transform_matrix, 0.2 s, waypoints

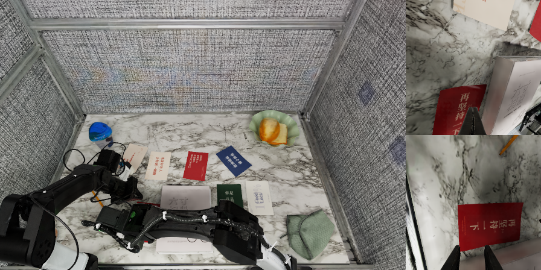R 129 175 83, 25 27 -93, 97 -13 22, 29. L 262 186 61, 10 -50 -86, 15 -84 51, 0. Camera -124 -53 888, 64 0 -77, 0 -100 0
right matrix: 0.059 0.967 0.247 0.129 0.953 -0.128 0.274 0.175 0.297 0.219 -0.930 0.083; gripper: 0.029
left matrix: 0.984 0.149 0.100 0.262 0.180 -0.845 -0.504 0.186 0.010 0.514 -0.858 0.061; gripper: 0.000

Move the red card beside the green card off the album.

right matrix: 0.041 0.974 0.223 0.123 0.967 -0.095 0.235 0.169 0.250 0.206 -0.946 0.078; gripper: 0.028
left matrix: 0.984 0.160 0.081 0.259 0.179 -0.838 -0.516 0.183 -0.015 0.522 -0.853 0.064
